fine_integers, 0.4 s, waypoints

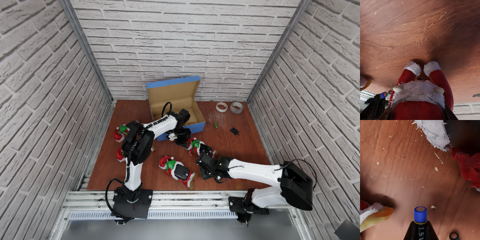R 152 -80 45, 27 12 -95, 40 -91 0, 13. L 296 32 92, -12 -45 -88, 96 -28 1, 48. Camera -135 83 886, 61 1 -79, 7 -100 4
15190,-8014,4499,-29831,-6308,-4566,1324,29582,3165,9236,22334,16703,-5495,4841

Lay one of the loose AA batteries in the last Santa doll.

19707,-8250,9202,-27012,-12012,-5281,880,29582,3165,9236,22332,16704,-5503,4346
